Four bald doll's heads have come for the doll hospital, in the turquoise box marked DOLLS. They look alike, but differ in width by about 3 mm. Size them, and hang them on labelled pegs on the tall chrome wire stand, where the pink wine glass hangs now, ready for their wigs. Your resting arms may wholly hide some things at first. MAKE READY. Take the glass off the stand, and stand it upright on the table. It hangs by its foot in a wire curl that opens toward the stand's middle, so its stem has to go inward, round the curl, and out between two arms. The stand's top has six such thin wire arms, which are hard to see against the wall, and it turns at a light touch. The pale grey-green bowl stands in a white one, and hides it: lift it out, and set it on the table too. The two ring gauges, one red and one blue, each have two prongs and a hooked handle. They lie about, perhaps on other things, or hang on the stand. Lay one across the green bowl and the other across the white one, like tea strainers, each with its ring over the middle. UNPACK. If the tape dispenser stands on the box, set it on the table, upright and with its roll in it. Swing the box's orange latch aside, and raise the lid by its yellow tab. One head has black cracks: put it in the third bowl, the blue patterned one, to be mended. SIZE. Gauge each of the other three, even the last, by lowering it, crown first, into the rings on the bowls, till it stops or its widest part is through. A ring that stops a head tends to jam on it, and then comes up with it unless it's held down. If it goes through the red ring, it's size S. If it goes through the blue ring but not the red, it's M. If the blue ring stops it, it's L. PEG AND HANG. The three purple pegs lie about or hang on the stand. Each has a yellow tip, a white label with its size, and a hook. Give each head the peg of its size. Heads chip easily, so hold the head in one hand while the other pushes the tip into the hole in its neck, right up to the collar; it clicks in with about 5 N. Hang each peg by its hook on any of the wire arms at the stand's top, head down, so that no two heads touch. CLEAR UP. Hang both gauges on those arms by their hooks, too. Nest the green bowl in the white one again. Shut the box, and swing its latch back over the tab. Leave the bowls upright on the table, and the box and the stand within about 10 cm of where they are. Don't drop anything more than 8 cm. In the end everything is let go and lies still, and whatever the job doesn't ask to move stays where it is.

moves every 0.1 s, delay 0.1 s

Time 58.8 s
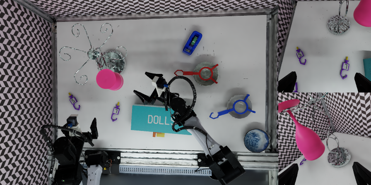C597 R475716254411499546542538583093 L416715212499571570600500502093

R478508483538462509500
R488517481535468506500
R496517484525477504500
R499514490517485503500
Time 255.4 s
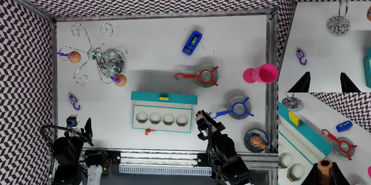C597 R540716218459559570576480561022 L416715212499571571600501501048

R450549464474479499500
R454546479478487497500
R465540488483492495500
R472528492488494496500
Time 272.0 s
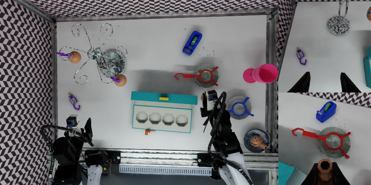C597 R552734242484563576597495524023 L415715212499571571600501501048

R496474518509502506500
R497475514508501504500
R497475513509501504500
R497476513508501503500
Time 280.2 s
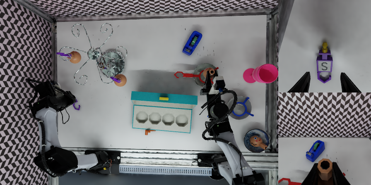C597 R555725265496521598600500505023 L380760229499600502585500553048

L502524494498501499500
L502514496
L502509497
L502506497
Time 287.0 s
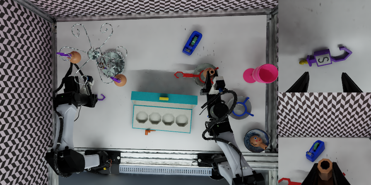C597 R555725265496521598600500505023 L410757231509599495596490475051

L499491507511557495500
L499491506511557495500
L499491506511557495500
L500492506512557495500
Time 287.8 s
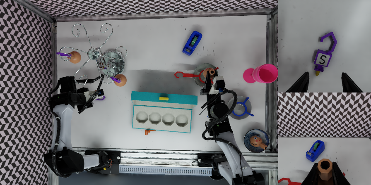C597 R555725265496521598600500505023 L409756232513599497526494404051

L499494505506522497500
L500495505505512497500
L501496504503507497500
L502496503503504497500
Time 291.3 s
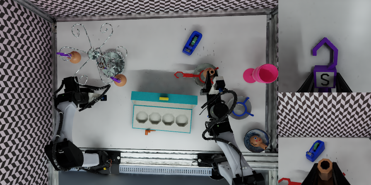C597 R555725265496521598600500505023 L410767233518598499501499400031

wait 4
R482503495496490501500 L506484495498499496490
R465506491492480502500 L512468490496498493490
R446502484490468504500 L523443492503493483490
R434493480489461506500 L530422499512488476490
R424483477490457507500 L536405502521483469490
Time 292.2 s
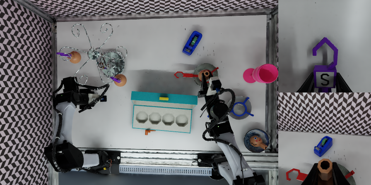C597 R548727263479527594598503520023 L414761231526596498504497400031

R420476476492455507500 L537398503525480465490
R420478473492454507500 L536399502526479462490
R423481471491455506500 L536402499525480461490
R425482472491455506500 L535402500525480460490
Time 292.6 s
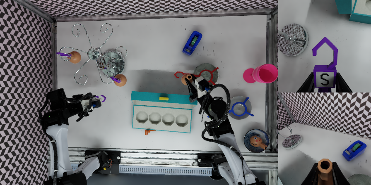C597 R527719258442528577582513556023 L424732232551581529526518405031

R426486472491455505500 L533398502526480460490
R428487472494457505500 L534393499526483460490
R430484470497459506500 L535389496527486460490
R431482468503462507500 L545396487522498459490
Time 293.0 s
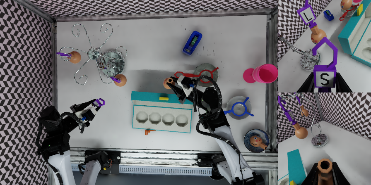C597 R506712254415525547552520583023 L434706230565549558554525419031

R433479467507464507500 L554404479518509458490
R437481462511467508500 L555425472510521464490
R439480459514468509500 L552442466506527470490
R443483453515469510500 L540459466504526479490
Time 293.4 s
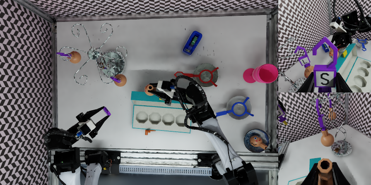C597 R486707245403517518521518596023 L451686224582513556554512417031

R445484450515470510500 L532473465504523486490
R450487447515471510500 L518486476507514492490
R453489445514471510500 L509498485509506497490
R460493448512474509500 L502498493509501499490
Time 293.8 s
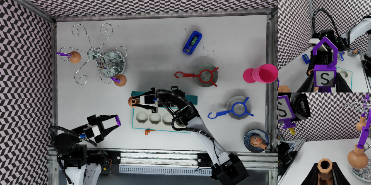C597 R469704230401507491491507599023 L461684216593501535536499407031

R465496452511476508500 L500493497508498500490
R474500464507483505500 L499486498509498500490
R479502474504488503500 L499485498509498500490
R487502486502493501500 L499485498509498500490
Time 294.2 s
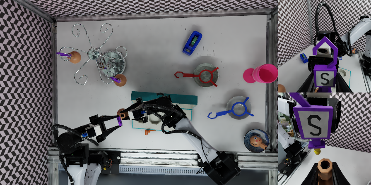C597 R459704216405501470470497595023 L462687215594501534534498406031

R491502493501496500500 L499486498509498500490
R494501496 L499486498509498500490
R494502497 L499486498509498500490
R494502497 L499488498508498500490
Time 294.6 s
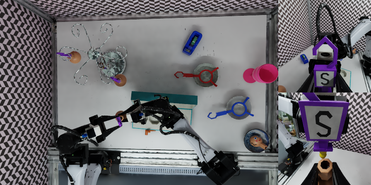C597 R458704215405501468468496595023 L462686215594500534534500406031

R494502497 L499491500505498500490
R495503496 L499495501503498500490
R497504496 L499498502
R499504498 L499499502
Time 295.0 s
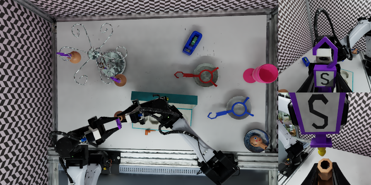C597 R457703214406500466466494594023 L462684214594498535535505406031

R500503500
hold
hold
hold
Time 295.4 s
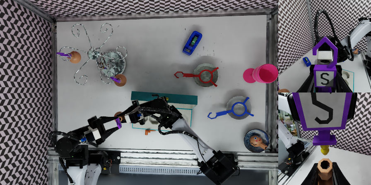C597 R456704213406501466466496594023 L462683215593498535535506407031

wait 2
L500504499501500500490
L500507499503501501490
L499514499501500500490
L498520500498500500490
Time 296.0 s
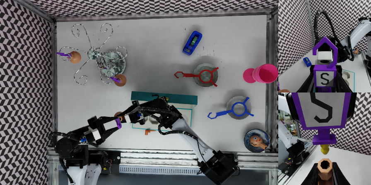C597 R456704213406501466466496594023 L462684215593498536536507407031

L499517500
L500509500
L499505500
L499505500
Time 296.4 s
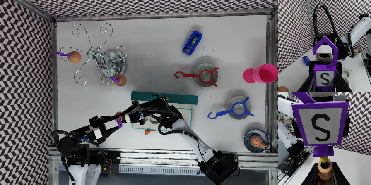C597 R456704213406501466466496594023 L462687214593498536536506407031

L500505500
L500506500
L499505500
L499504500
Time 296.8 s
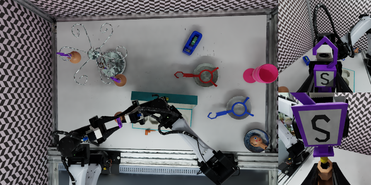C597 R456704213406501466466496594023 L462688214593498536536506407031

L499502500
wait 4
L500502500
L500504501
L500504501
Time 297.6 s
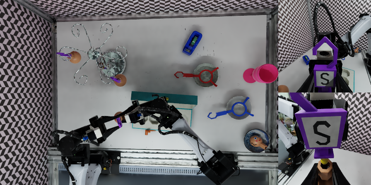C597 R456704213406501466466496594023 L461688215593498536536505407031

L500502501
hold
hold
hold
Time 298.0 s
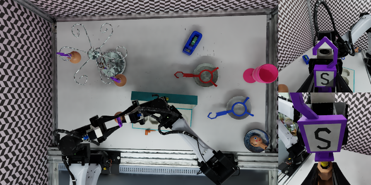C597 R456704213406501466466496594023 L461689215593499536536505407031

L499500500501500500490
L499501500502500500490
L499504499
L500506499
L499508500499501500490
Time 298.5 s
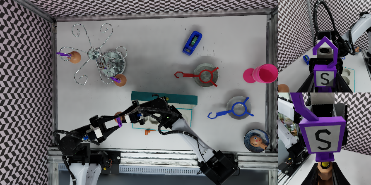C597 R456704213406501466466496594023 L461690215593498536536506407031

L499510500498501500490
R500499500 L499514501493500500490
R500497500 L500519501488500499490
R500497500 L500518501488500499490
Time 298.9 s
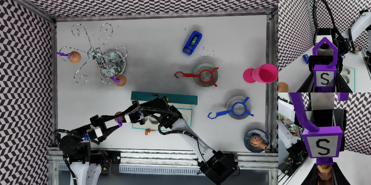C597 R456705214406501466466496594023 L461692215593499535535506407031

R500496500 L500517501488500499490
R500495500 L500516501489500499490
R500494500 L500514501490500499490
R500493500 L500514501490500499490
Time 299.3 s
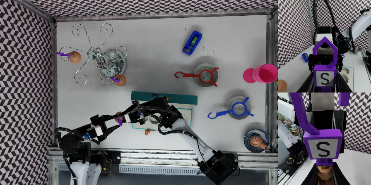C597 R457705213406502465465498594023 L461694215593499536536503407031

R500493500 L500513501491500500490
R500493500 L500513500491500500490
R500493500502500502500 L500512500492500500490
R500491500503500503500 L501510500493500500490
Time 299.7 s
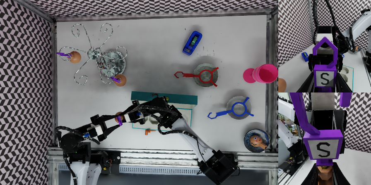C597 R456706213406503465465499594023 L460694215593500536536501407031

R500491501503500503500 L501508500495501500490
R500490501503500503500 L501507499496501500490
R500490501503501503500 L501505499
R500490500503501503500 L501504499
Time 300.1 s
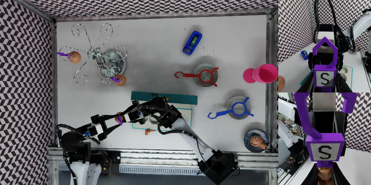C597 R456706213406503465465500594023 L460695215593501536536498407031

R500490500503500503500 L501505499
R501490500503500503500 L501504499
R501490500503500503500 L501504499
R500491500503500503500 L501504499
R500491500503500503500 L501504499
R500491500503500503500 L501504498
R500492500502500503500 L501505498
R500494500 L501505498
R500496500 L501505499497501499490
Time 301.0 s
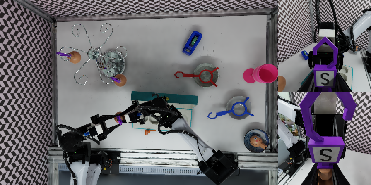C597 R456705213406502465465498593023 L460695215593501537537499407031

R500497500 L501505499497501499490
R500498500 L501505499496501499490
L501506498496501499490
L501507498495501499490
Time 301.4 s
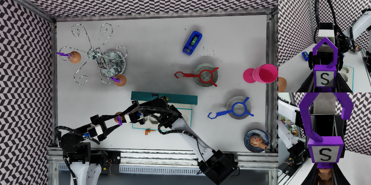C597 R456704213406501465465497593023 L460694215593500537537501407031

L501501499497501500490
L500495501499500500490
L500496501
L501497500
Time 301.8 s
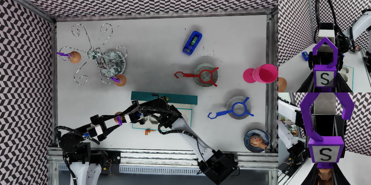C597 R456704213406500465465495593023 L460694215593500536536501407031

R500503499
R500503499
R500503500
R500503500
R500503500
R500502500
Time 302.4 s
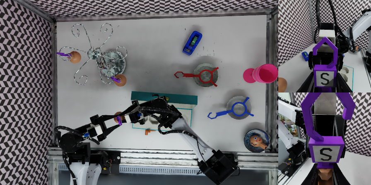C597 R456704213406500465465495593023 L460694215593500536536501407031

R500503500
R500503500
R500502500
hold
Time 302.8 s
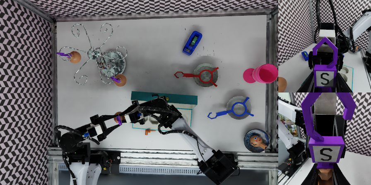C597 R456704213406500465465496593023 L460694215593501537537500407031

L499498501
R501501498500499500523 L499498501
R501501497500498500523 L500498501
R511504498499497499515 L500495500504500500490
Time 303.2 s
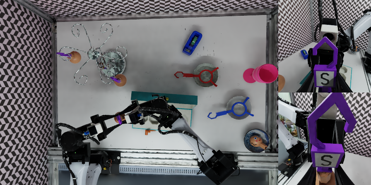C597 R456702214406499465465494593037 L460696216593502537537496407031

R521510500498496497500 L501492498506501500490
R530510504498496497500 L500493498505501500490
R538513506497497497500 L500494498505501500490
R533518507496498496500 L500496498504500500490
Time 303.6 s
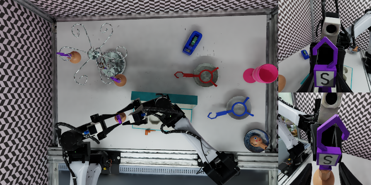C597 R463696216406497465466487593045 L460696216593502537537495407031

R525531508492499493500 L501494498504500501490
R512543505487498489500 L500493499505500501490
R505550502485498488500 L500492499505500501490
R502548500484498488500 L500492499505500501490
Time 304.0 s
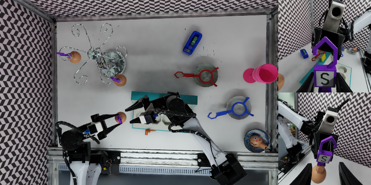C597 R468692218406495466468480593045 L460696216593502537537494407031

R502548499484498488500 L500492499505500501490
R501546500485498488500 L500493500504500501490
R501546500485498488500 L500494500503500500490
R501541500486498489500 L500497500
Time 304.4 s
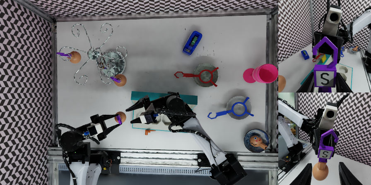C597 R469694218406496466467482593045 L460695216593501537537498407031

R500533502489498491500
R499525503492499494500
R499517503494500496500
R499508501497500498500
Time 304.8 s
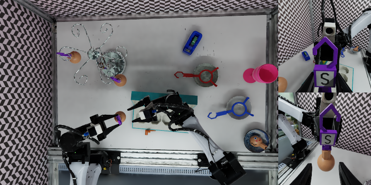C597 R469702218406500465465494593045 L460694216593501537537500407031

hold
R500498500
R500497500
R500497500 L500502500
